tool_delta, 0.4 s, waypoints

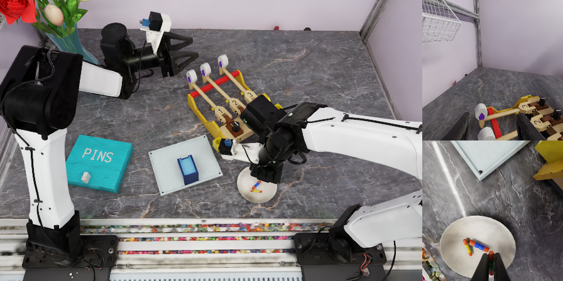R 126 659 301, -15 99 6, 27 -1 96, 5. L -46 520 585, 96 -3 28, 28 -1 -96, 50. Camera 709, 1 86 51, 100 -1 0

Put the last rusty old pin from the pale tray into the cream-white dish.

R496496499501500501495 L500500500500500500501
